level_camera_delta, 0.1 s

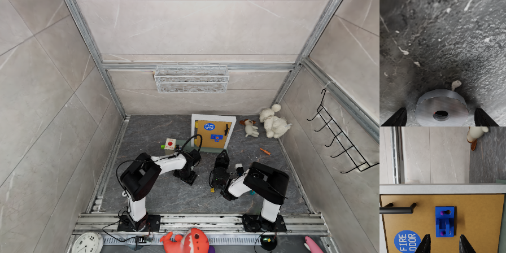R 195 753 436, 33 0 94, 0 100 0, 32. L -23 886 340, -1 100 -1, 87 0 -49, 71. Camera 901, 0 77 64, 100 0 0

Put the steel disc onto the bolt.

R500500500500500500499 L503501503503500499501
